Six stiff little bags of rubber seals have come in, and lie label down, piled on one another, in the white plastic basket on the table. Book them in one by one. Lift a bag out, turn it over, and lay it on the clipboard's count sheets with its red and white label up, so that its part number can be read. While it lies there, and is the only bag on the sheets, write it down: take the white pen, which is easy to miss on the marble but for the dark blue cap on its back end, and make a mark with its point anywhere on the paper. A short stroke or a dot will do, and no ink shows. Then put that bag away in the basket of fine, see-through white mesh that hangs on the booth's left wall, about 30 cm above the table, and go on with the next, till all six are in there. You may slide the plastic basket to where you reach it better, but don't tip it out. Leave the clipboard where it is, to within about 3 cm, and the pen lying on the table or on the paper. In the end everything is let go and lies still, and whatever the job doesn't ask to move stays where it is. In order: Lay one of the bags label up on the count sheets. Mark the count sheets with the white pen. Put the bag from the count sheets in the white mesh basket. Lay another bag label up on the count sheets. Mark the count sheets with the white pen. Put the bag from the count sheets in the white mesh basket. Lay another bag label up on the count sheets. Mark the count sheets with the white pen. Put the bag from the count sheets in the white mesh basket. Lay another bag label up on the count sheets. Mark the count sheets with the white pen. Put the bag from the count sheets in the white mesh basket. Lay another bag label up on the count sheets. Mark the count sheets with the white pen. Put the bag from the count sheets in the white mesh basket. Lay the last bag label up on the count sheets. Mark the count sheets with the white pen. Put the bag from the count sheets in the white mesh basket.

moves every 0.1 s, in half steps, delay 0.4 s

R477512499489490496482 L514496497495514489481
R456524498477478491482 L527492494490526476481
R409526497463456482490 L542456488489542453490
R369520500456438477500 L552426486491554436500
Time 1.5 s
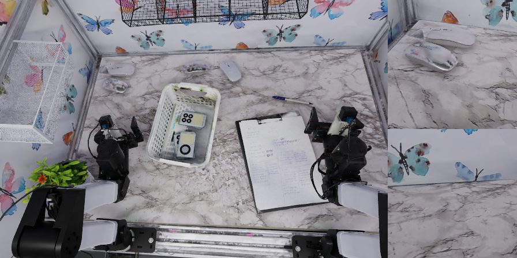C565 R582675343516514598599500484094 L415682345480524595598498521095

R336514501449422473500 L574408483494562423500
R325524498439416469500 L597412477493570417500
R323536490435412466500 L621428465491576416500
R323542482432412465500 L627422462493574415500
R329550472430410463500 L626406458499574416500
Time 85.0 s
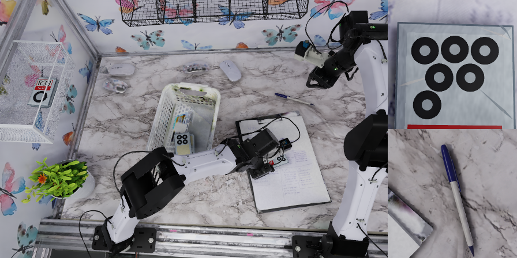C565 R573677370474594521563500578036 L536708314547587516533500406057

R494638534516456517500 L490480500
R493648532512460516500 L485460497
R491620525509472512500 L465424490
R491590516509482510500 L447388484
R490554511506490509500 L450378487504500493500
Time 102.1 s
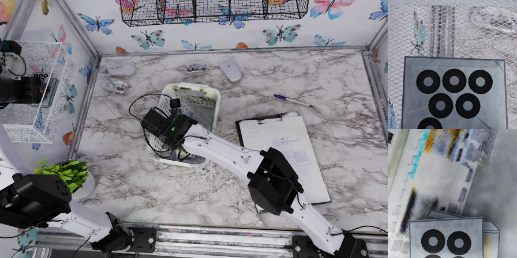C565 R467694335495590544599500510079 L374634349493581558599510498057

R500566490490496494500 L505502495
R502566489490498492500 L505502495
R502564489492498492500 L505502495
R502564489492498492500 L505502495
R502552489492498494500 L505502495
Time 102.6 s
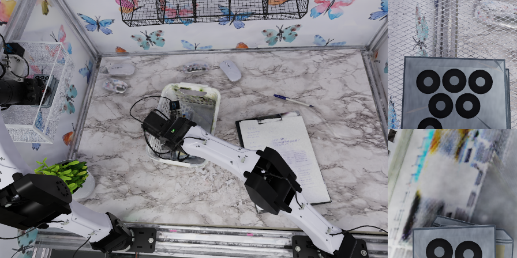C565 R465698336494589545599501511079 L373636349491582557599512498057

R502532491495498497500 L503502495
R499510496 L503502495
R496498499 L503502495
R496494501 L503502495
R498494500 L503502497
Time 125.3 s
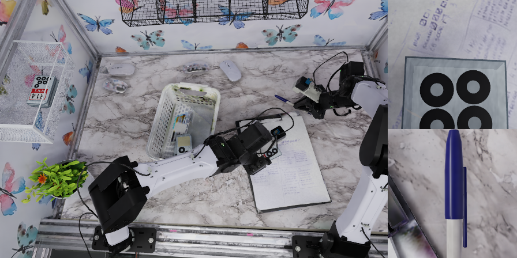C565 R566703363436572528543503590008 L531688315552581526544500410057

R483508514506496501493 L329426534512454497490
R477500518509496504493 L329426532512454497490
R475494518510496506493 L331430531512456497490
R475494516510496506493 L334432527510456498490
R477494516508496506529 L337436524510458498490
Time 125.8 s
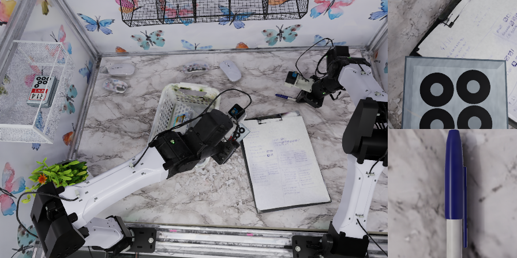C565 R572711372461590516540501592008 L503664321546576547570503428057

R477494516508496506529 L339438521510460498490
R475484516510498506521 L343438520510462498490
R476470520510498508500 L346436519510464498490
R465440516512508507540 L353430520510466498490
R454408513514520507540 L357416521511468495490
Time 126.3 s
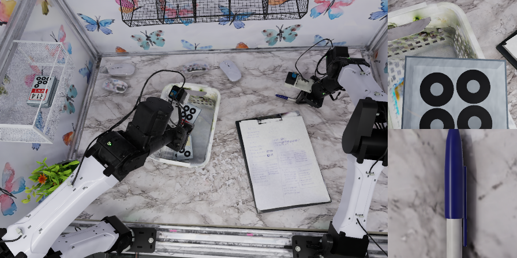C565 R572711372461591516540501592025 L471650328532570563588503452057

R418380492516538507521 L363406520515472494490
R386356477518552506500 L368404516515476494490
R358354463518562506500 L391390515516486496490
R347366462518568506500 L410380517514496497490
R351390451514574507500 L419374515516508498490
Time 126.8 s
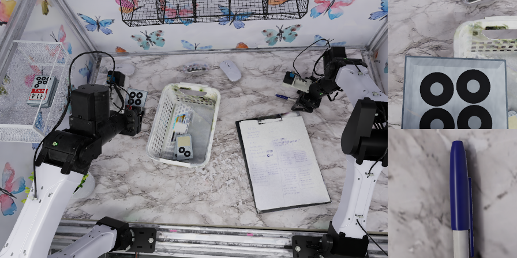C565 R569710371462591517545502589074 L438641335513568572598501482057

R359410441508576506500 L418380509518514500490
R364416437505578505500 L396418502515516501490
R366412437507580504500 L379450500511516502490
R369412430507580503500 L370480497507512503490
R372410425506580501500 L374492497507512503490
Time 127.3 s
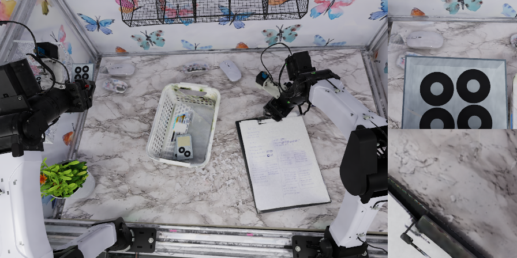C565 R543693357471592526567500574075 L415621341504561579600498496057

R371402432511578502500 L410484492508510506490
R373412433508576500500 L440470489511508510490
R375442433506568501500 L481464490511508510490
R380462434504560501500 L504466491510508508490
R386492434505544505500 L508474492508506506490
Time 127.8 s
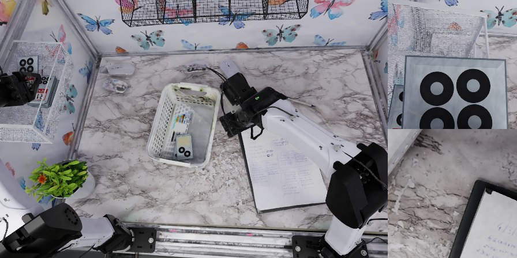C565 R509681338489594533591496541075 L381614343503558581600495500057

R387512440508530508500 L506480492505504505490
R412526451506518509500 L504480491505504505490
R425524462506510509500 L504480491505504505490
R454504480507508511500 L503482493505502505490
R472482494507506513500 L503486495
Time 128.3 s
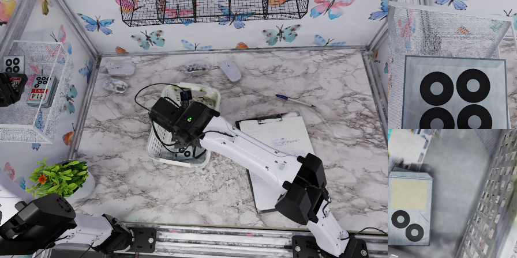C565 R478674325499592539599496514075 L376612343503556582600497498057

R484472504507504513500 L503490497
R485470506509504512500 L503490497
R485470506509502510500 L501492498
R485470506507502511500 L501494498
R485470508507502511500 L501494498
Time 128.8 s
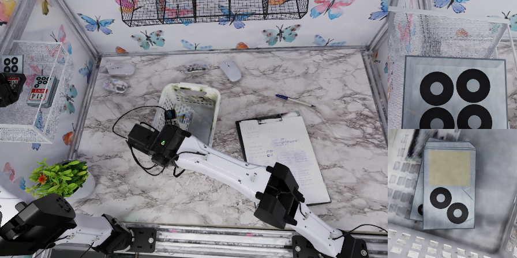C565 R468681317501592538599495510075 L376611342504555583600498497057

R487474507507502511500 L501494498
R492482502504502507500 L501494498
R496486501 L501496498
R498488500
R498488500
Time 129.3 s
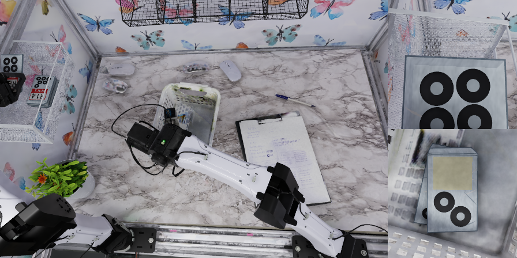C565 R467680318500592540600496509075 L376610342504555583600498496057

R498488500
R498488500
R500490500
R500490500
R500490500
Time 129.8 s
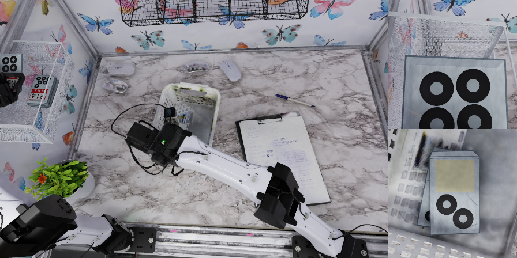C565 R467679319499591540600498508075 L376609341503554584600499496057

R500494498
hold
hold
hold
hold
hold
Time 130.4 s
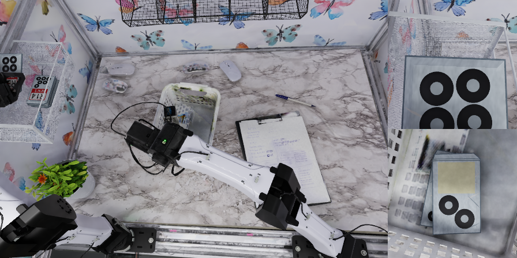C565 R467677319498591541600499508075 L376609341503554584600499496057

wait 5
R500504500
R493520514500498502505 L492520502491498506490
R484536528503496503505 L484538502482494512490
R484576555 L481578508466492520490
R487614577 L481612515448492522490
R495640585 L488626527441494518490
R498654579497498495500 L485626534438494515490
R497640548495496495500 L486598530451494509490
R493614524495494497500 L491562523465496510490
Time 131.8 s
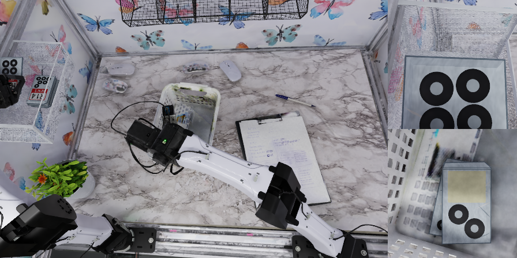C565 R464680322494590543600502509079 L375613342497560580600506499057

R494588510496494499500 L496534507481498506490
R495574505496496499500 L499518502489500507490
R499566502493496497500 L500516500493500504490
R503564497493496496500 L502518500492500502490
R507558494492496494500 L504518501492502500490
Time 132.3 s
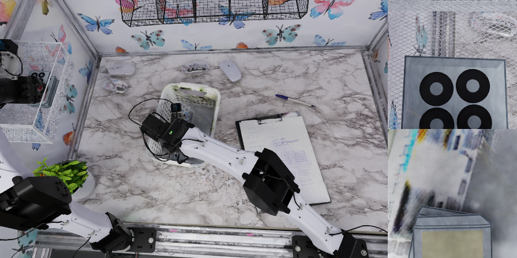C565 R466699334498590544600499507079 L374632349493580560599511497057

R507554494492496494500 L504516501494502499490
R505548495493496496500 L505514503494502499490
R505548495492496494500 L505516503494502499490
R507548494492496494500 L505514503494502499490
R507544494492498494500 L504514501494502499490
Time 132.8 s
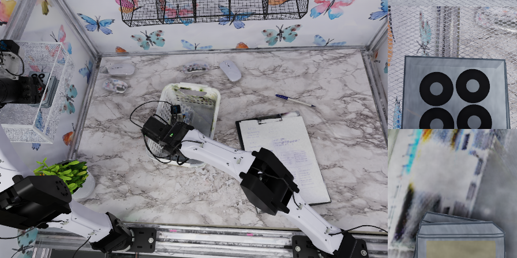C565 R465702334496590544600501507079 L373632349491581558599513498057

R507530496493498497500 L502514501
R504512501 L500512500
L500508500
R499492504
R497492503
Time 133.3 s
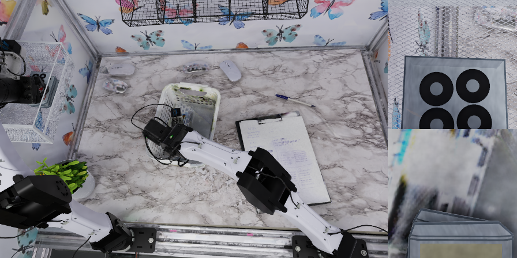C565 R466708334497591542600499509079 L374633349491581558599513497057

R498492500
R498494500
R498494500
R498494500
R498494500
R498494500
R498494500
R498494500
R498494500
R498494500
R498494500
R498494500
R498494500
R498494500
R498494500502500500466 L502500500500500500514
R498494500502500500466 L500500500500500500508
R500496500502502500482 L500500500500500500505
R502498501500502498489
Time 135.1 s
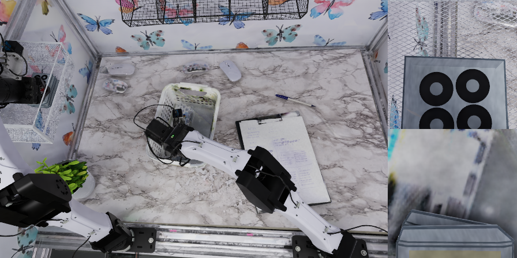C565 R466709334497591540600499509079 L374634349491582556599513497057

R504498501500502498489
R502498501501500498489
R504506499
R504506499
R506506501
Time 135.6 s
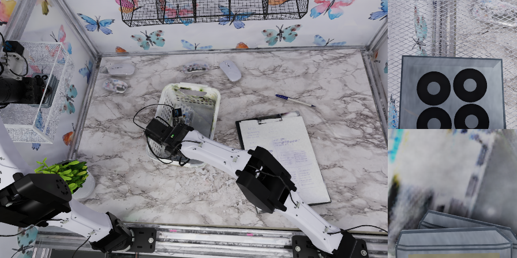C565 R466708334497591541600499509057 L374634349492582556599512496065

R508504498499502496490 L506476499514502499500
R511504495 L514452497528506496500
R513476493497500495490 L524404480547510489500
R512450491497500495490 L529354465564510485500
R498392500500498508490 L541328454570508482500
R480346511505494523490 L557332454567510480500
R471322517513486548490 L598376469553516481500
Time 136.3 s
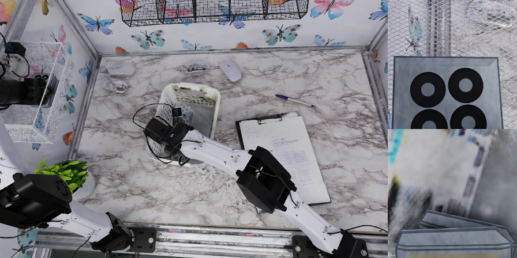C565 R466708334498591541600498509057 L375634349495581558599509495065

R466308522518478570490 L623416480542520486500
R479320525518472586490 L652452489532526488521
R476336536521466600490 L669462495528530489521
R479360534521460606490 L668474498528532477511
R478368530522456610490 L655482497524530464500
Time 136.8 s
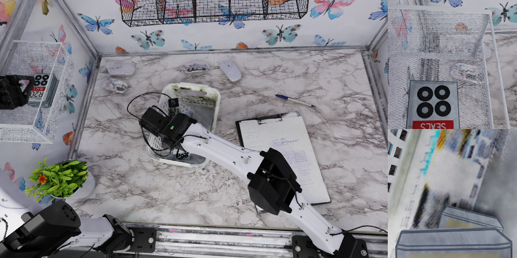C565 R465693335492590542599503511057 L381611340502558582600504495065

R477362524522454612490 L633502496517530441500
R478344521527452615490 L622510494515534423500
R483330516530454618490 L611518493510534411500
R494324510530454618490 L608514489511536405500
R503328503531456614490 L604504486514536409500
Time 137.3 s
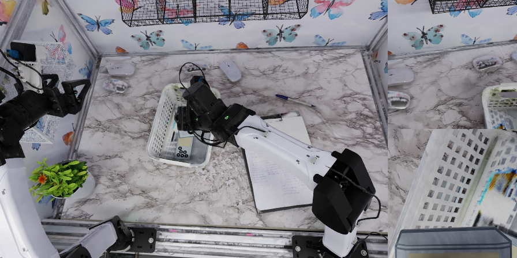C565 R472669339447572544584549522057 L415610337527546584596493473085

R512332497531456608490 L595496484515534414500
R513364495530462592490 L584486482517530422500
R515406492524466575490 L576480482519526430500
R511442487515474548490 L565476481520524436500
R509458484515482529490 L559478480521522440500
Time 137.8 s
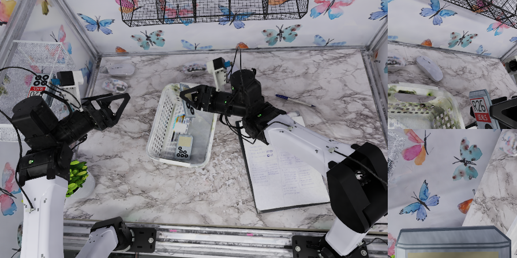C565 R475648349408516537530588538057 L439630336564523574569439460085

R506460480514486517490 L549484482516518447500
R504466483515490513490 L543484480516514453500
R503478487512492507490 L527474483517506467500
R502484489512494506490 L516472488515502478500
R500488492511494504490 L502462491515498486500
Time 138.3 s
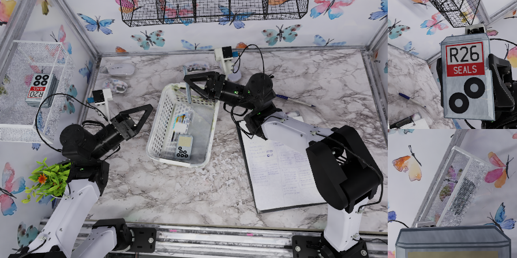C565 R477637351406481527495590544057 L454643334579497562530415457085

R502490491511494504490 L497466495514498491500
R501492494509494504490 L497476497511498493500
R501496496507496503490 L498482499509498496500
L496486499505496497500
L498486499505496497500
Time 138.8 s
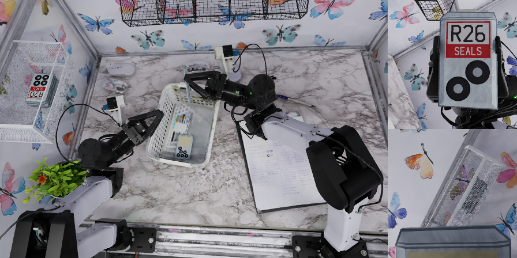C565 R477634350406477524491588546057 L460645332581484557514412455085

L498488499
L500490498
L500492498
L500494498
hold
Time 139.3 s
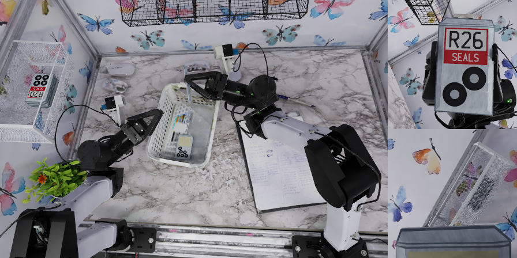C565 R477633349406475521488586549057 L460643332580482557513412454085

hold
hold
hold
hold
hold
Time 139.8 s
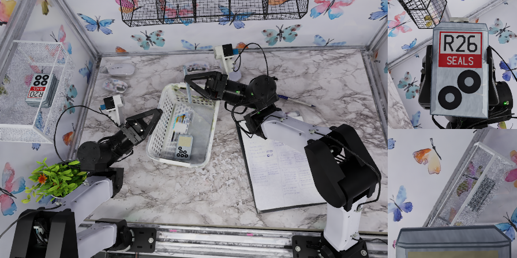C565 R477633349406475521488586549057 L460642332579480557512413452085

hold
L513504511499498502500
L526506525499494502500
L562504539499494504500
L587498556501494504500
L590490559501496504500
L577488558503496503500
L550488546503494503500
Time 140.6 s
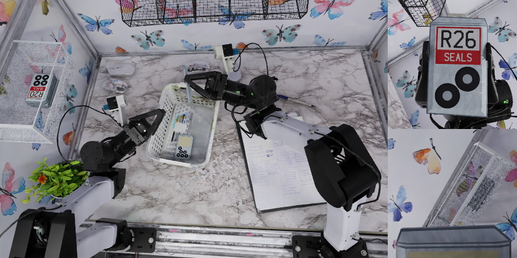C565 R477633349406475521488586549057 L463642331580480557512413452085

L535490537503496503500
L520494526
L515496521
L510500518
L508502515
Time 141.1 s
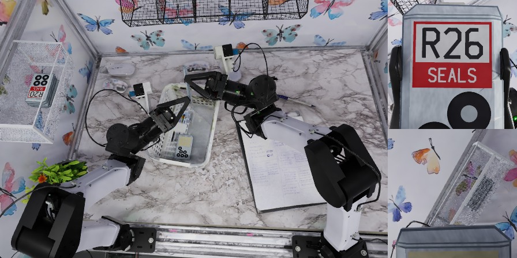C565 R477634349405475521488586549057 L480640338582479554511414451085

L508502515500498502460
L507502513502500501460
L507502513502500501479
L508498508502502501489
L506498507502502501489
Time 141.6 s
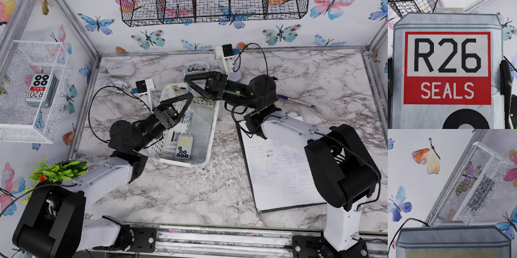C565 R477634349405475521488586549057 L481639340581479555512414451076

R495502497 L503498505502500501489
R498502499 L503498503
R497502497
R497502497500500500519
R495502497500498498519
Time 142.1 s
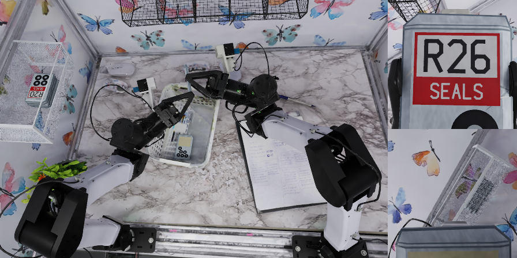C565 R478633350406475522489586549057 L482639341581480555512414451057

R497502497500498498514
hold
hold
hold
R514502489503496497500 L493506496499502502490
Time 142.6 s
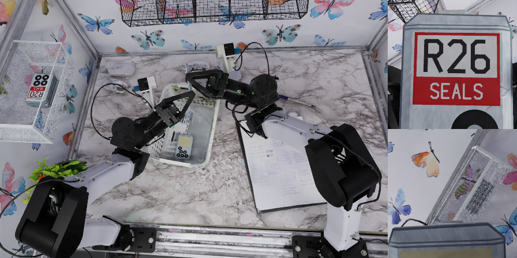C565 R478633350406475522489587549075 L482639341581480555513415449057

R530508481505492495500 L490510492499504506490
R567534480507490478500 L497536480504510524490
R603554482508488463500 L505560470507514539490
R625556491511488452461 L536590453513522563490
R628558495510486444461 L564612438519530580490
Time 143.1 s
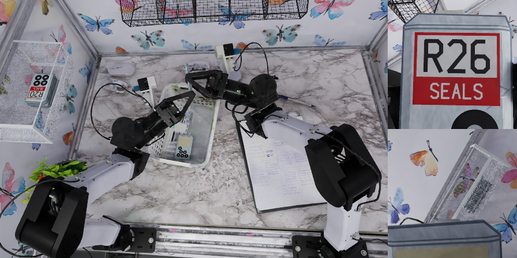C565 R478634350406476522489587549075 L482639341581480555513415449057

R606558488508484445479 L592632429519538592490
R590560481504482448500 L606636426521544598490
R579554479505480452500 L603638433521542600490
R578552476504480454500 L595652439520538604490
R586552474503480452500 L586662439519538607490
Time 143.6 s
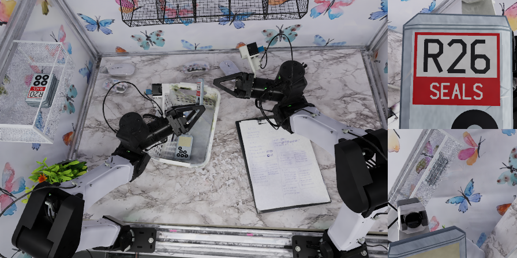C565 R499645353402500521511585552037 L489652336589504546533424443057

R591568475498480449500 L578660439519538607490
R610590478496480437500 L569648445522538604490
R629602480495480427500 L562638449525538599490
R656598490503478415500 L545626463524534585490
R674594496507478406500 L528618477523530571490
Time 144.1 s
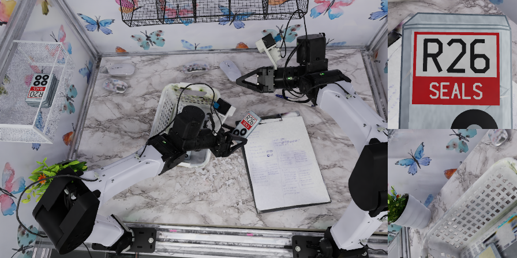C565 R515649356405528517532572562036 L516673322583551522546459421057

R684586504512478401500 L503602493515518548490
R687584510511480399500 L492586502509510529490
R673576509509484407500 L485566506504502516490
R659568512510488418500 L489552505501500506490
R615552502503492442500 L490540502
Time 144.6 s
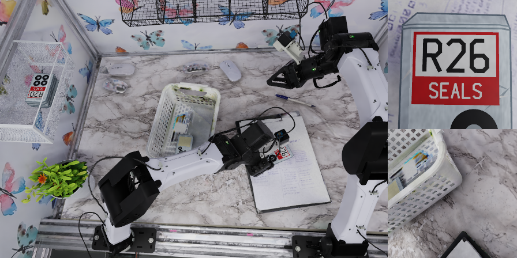C565 R541663364428568518557542571036 L535695312554583515535494406057

R576538499500496463500 L488538501499498502490
R540528495496500482500 L487534497497498505490
R521524493492500494500 L487530497497498505490
R512520491491502498500 L485526497495498505490
R508518490492502500500 L485524497495498505490
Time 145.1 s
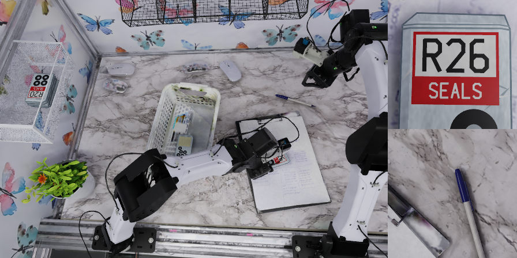C565 R570673369469592523563502578036 L535705313548586517532501405057

R506514490492502502500 L485526497495498505490
R506510490493502504500 L485526495495498505490
R504510491495502503500 L485522495497498505490
R503508493 L489516496
R499502494 L496506501
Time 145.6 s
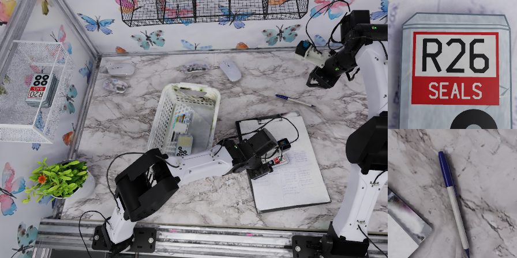C565 R573675369475594523562497578036 L535706313548586517532501405057

R494502493
R494502493
R495502495
R495496497
R496494499
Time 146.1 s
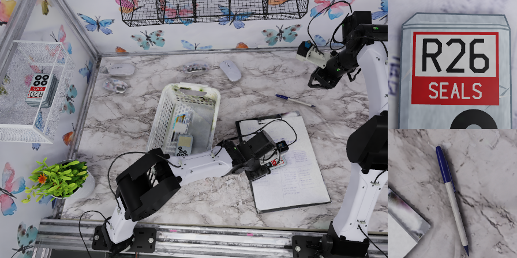C565 R574676369475594523563498578036 L533708312546587516532500405057

R498494499
R498494499
R498494500
R500492500
R500492502
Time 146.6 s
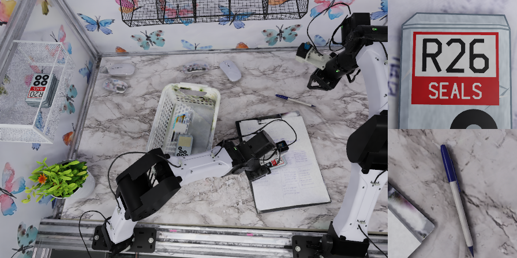C565 R574677369474594521563500578036 L533708312546587516532500405057

R500492502
R500492502
R500494502
R500494502
R500494502
R500494502
R500494502
R500494502
R497512513506492501500 L498502499498500500529
R495530524513482503500 L498502499498500500529
R493580530516468509500 L498502499498500500520
R493626532515458511500
R499646529513458511500 L489482496
R501658529511462512500 L482464492499500504500
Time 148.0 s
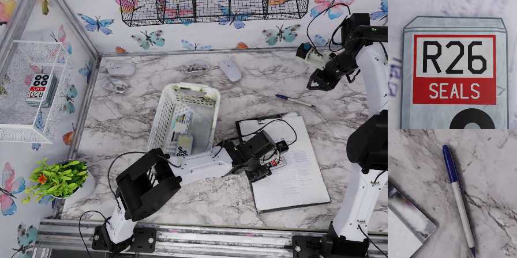C565 R573677368473594521562500578036 L534708312546587516532500405066

R500646518502474508500 L466428487
R497624507497484507500 L451390483
R497588503499492504500 L458378485
R497568497497496503500 L476378493506502490500
R499556494 L490414494506502490500
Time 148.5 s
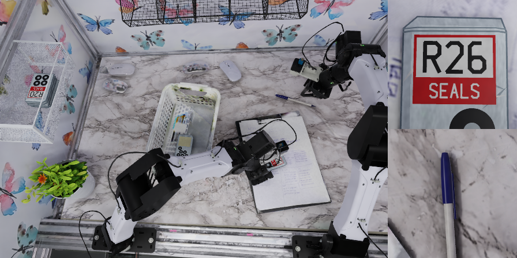C565 R573696372463591521544497590036 L533708312546588515532500405085

R498552492492498502500 L499444494504504493500
R499550488492498502500 L503460495503504495500
R499550488490498502500 L505460497504504493500
R499550486490498502500 L508458498504504493500
R499546488490500502500 L510456500506504490500
